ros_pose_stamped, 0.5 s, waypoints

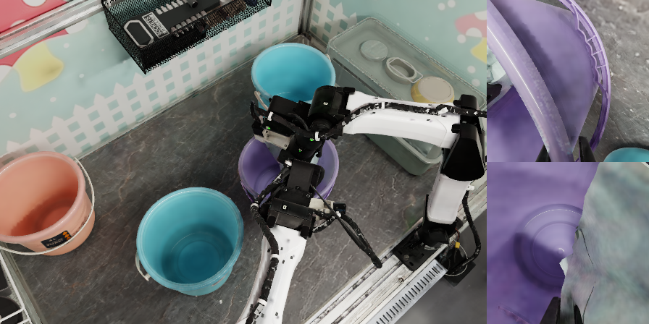R 321 -106 155, 22 2 -97, 38 -92 7, 9. L 247 -21 162, 40 -36 -84, -63 55 -54, 13. Camera 7 286 962, 41 -32 -86, -62 -79 0
right_pose: {position: {x: 0.3214, y: -0.1057, z: 0.1548}, orientation: {x: 0.974, y: 0.195, z: 0.112, w: 0.012}}
right_gripper: {position: 0.0086}
left_pose: {position: {x: 0.2470, y: -0.0207, z: 0.1624}, orientation: {x: -0.397, y: 0.874, z: -0.259, w: 0.112}}
left_gripper: {position: 0.0126}

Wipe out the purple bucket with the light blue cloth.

right_pose: {position: {x: 0.3352, y: -0.1160, z: 0.1547}, orientation: {x: 0.978, y: 0.189, z: 0.085, w: 0.020}}
right_gripper: {position: 0.0000}
left_pose: {position: {x: 0.2496, y: -0.0170, z: 0.1633}, orientation: {x: -0.409, y: 0.868, z: -0.255, w: 0.123}}
left_gripper: {position: 0.0000}
